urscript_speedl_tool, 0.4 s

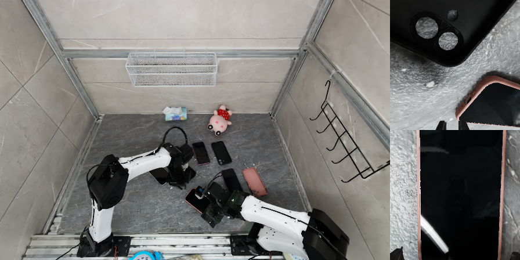R 76 854 251, -27 94 21, 61 0 79, 85. L -55 842 348, 20 96 -22, 97 -23 -12, 12. Camera 888, 0 77 64, 100 0 0

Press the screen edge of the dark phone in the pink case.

speedl(in_tool([-0.001, 0.000, 0.002, 0.00, 0.00, 0.01]), a=5) # right
rq_move(17) # right
speedl(in_tool([-0.008, 0.014, 0.020, 0.03, 0.00, 0.43]), a=5) # left
rq_move(224) # left
